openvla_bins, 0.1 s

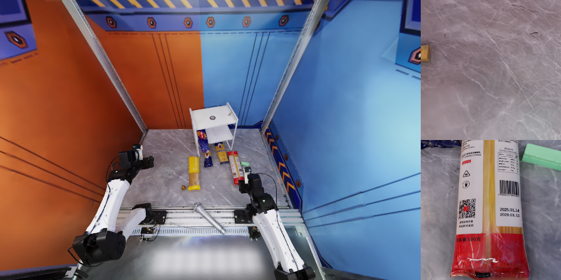R 217 262 794, -6 -7 100, 99 -8 6, 59. L -410 128 785, -10 -10 99, 99 -12 9, 87. Camera 890, -1 -65 -76

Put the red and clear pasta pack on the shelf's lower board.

127 127 136 132 127 127 253 128 128 128 128 128 128 230
